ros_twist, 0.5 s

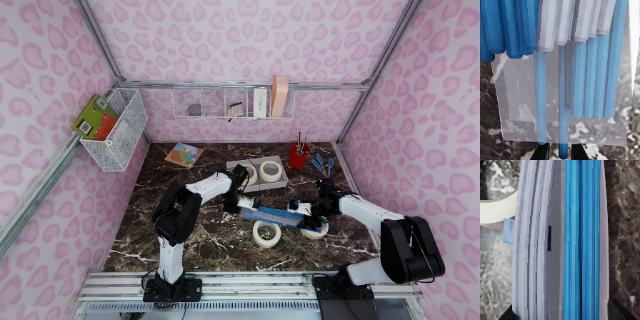R 247 -188 57, 9 49 -87, 98 -18 0, 64. L 297 81 44, -3 -14 -99, -98 19 1, 18. Camera -104 70 871, 64 -1 -77, -1 -100 0

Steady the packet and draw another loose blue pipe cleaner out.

right_twist: {linear: {x: -0.002, y: 0.001, z: 0.000}, angular: {x: 0.01, y: 0.00, z: 0.00}}
right_gripper: {position: 0.057}
left_twist: {linear: {x: -0.004, y: 0.001, z: 0.000}, angular: {x: 0.00, y: 0.00, z: 0.00}}
left_gripper: {position: 0.018}
